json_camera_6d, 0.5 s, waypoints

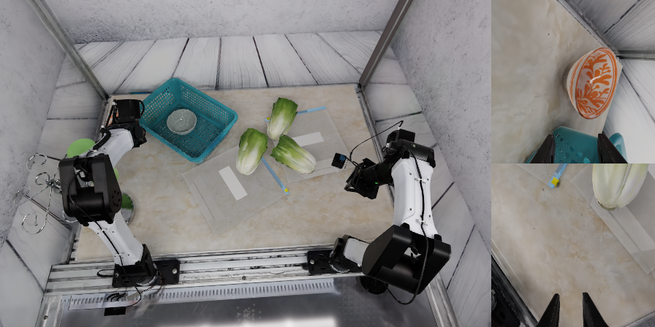R 318 66 809, -30 31 90, 44 -79 42, 23. L -429 -117 973, -46 -11 88, -36 -88 -30, 36. Camera 912, 0 -46 -89
{"right": {"position": [0.318, 0.066, 0.809], "rotation": [-0.845, -0.525, -0.102, 0.442, -0.793, 0.419], "gripper": 0.023}, "left": {"position": [-0.429, -0.117, 0.973], "rotation": [-0.809, 0.457, -0.370, -0.361, -0.883, -0.302], "gripper": 0.036}}

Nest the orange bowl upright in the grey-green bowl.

{"right": {"position": [0.318, 0.066, 0.809], "rotation": [-0.844, -0.526, -0.104, 0.442, -0.793, 0.420], "gripper": 0.024}, "left": {"position": [-0.470, -0.117, 1.026], "rotation": [-0.767, 0.462, -0.445, -0.352, -0.883, -0.310], "gripper": 0.036}}
